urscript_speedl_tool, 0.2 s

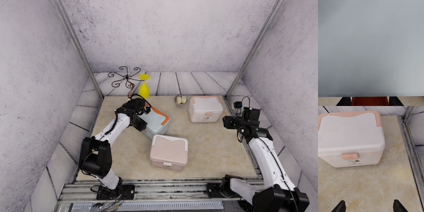R 421 654 456, 4 65 76, 100 0 -5, 58. L -106 753 471, 25 92 29, 77 0 -63, 43. Camera 900, 1 76 65, 100 -1 0

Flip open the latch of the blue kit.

speedl(in_tool([0.000, 0.000, 0.000, 0.00, 0.00, 0.00]), a=5) # right
rq_move(90) # right
speedl(in_tool([-0.002, 0.002, 0.003, 0.00, 0.00, 0.00]), a=5) # left
rq_move(136) # left
